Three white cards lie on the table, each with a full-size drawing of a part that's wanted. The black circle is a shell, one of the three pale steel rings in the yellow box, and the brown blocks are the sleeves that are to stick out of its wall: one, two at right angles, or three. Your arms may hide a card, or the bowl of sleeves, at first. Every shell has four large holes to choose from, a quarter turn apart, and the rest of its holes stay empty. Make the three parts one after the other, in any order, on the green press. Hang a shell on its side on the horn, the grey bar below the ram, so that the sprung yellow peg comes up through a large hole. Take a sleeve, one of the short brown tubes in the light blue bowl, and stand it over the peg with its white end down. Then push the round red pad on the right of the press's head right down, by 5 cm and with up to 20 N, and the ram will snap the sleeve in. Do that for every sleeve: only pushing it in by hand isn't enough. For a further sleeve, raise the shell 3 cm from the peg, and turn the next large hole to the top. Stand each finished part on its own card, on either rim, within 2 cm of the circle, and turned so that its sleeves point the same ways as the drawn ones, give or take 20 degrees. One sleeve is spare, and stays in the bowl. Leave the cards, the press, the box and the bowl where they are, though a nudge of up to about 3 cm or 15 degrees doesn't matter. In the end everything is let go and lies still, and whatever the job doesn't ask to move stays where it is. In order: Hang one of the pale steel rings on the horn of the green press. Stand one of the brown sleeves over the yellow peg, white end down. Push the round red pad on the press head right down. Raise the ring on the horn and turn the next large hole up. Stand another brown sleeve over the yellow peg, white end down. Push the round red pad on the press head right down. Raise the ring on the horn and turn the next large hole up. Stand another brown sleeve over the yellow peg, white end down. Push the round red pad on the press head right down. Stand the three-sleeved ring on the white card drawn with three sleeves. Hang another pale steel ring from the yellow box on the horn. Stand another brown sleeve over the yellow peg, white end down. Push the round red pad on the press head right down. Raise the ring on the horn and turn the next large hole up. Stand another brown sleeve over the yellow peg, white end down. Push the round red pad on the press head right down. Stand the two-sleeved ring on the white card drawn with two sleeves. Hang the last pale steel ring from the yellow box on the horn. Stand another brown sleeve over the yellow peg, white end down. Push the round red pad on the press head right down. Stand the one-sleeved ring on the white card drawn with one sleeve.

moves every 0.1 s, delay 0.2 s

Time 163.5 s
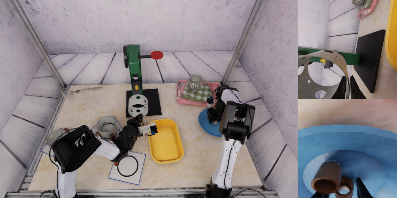C549 R594719386500600499598500518040 L484693379531510594517597484005

L501485514507498496496
L503478510508498495496
L504474509508498494496
L503473509508498493496
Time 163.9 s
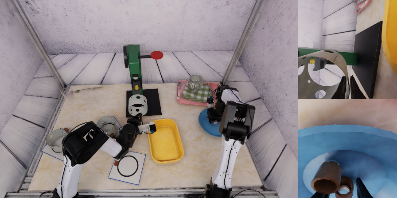C549 R594719386500600499598500518040 L483699384530511595514598484005

L503474509508498493496
L503474509508498493496
L502476508508498494496
L500484505505498496496
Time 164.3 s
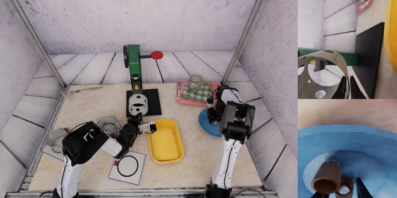C549 R594719386500600499598500518040 L483697384531510595515598485005

L499493502503499498496
L498500501
L498502500
L499503500
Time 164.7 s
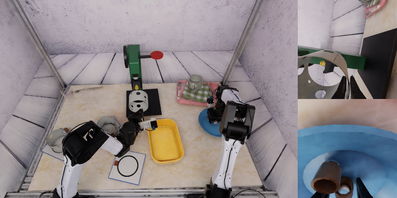C549 R594719386500600499598500518040 L484692386531502595520598491005

L499502500
L500502499
hold
hold
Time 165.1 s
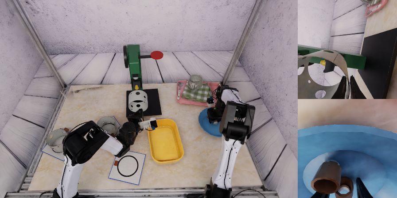C549 R594719386500600499598500518040 L484692386530502595520598492005

hold
L500502499
L500502499
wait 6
R500500500500499500471 L499510506
R500500500500500500471 L498517513499500499496
R500500500500500500485 L498514520500500498496
R500500500500500500485 L498501524502499496496
R500500500500500500485 L502476523505500494496
